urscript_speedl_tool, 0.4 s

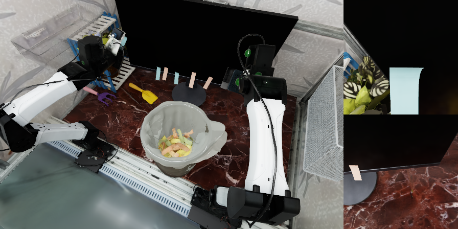R 247 462 447, 21 67 71, 93 8 -36, 94. L -215 470 661, 30 20 93, 84 41 -36, 16. Camera 811, 0 82 57, 100 0 0

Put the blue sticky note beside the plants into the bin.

speedl(in_tool([0.000, 0.000, 0.000, 0.00, 0.00, 0.00]), a=5) # right
rq_move(0) # right
speedl(in_tool([0.022, 0.083, -0.103, -0.46, -0.06, 0.01]), a=5) # left
rq_move(252) # left
